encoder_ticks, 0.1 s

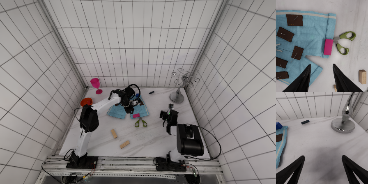R joints -5 89 23 39 -1 1, 384 -330 67, 89 -5 -45, -7 -100 -3, 93. L joints -38 128 116 -65 8 27, 372 -11 97, 8 -25 -96, -91 -41 3, 52. Camera -124 -89 880, 67 2 -74, 2 -100 -1
1993,3061,2307,2496,2033,2056,93,1618,3501,3364,1310,2141,2354,52

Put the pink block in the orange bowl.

1993,3061,2307,2496,2033,2056,93,1598,3531,3401,1301,2133,2389,53
